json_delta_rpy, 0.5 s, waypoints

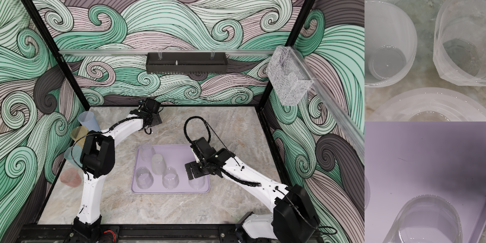R 241 -125 112, 33 21 -92, 36 -93 -8, 96. L 535 135 95, 62 17 -77, 37 -93 9, 83. Camera -129 -58 877, 65 0 -76, 0 -100 -1

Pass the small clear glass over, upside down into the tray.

{"right": {"position": {"x": 28.0, "y": 13.5, "z": 34.4}, "rotation": {"roll": 24.0, "pitch": 4.3, "yaw": -0.6}, "grip": 1.00}, "left": {"position": {"x": -55.7, "y": -35.1, "z": 46.7}, "rotation": {"roll": -27.1, "pitch": 0.1, "yaw": 0.5}, "grip": 0.69}}
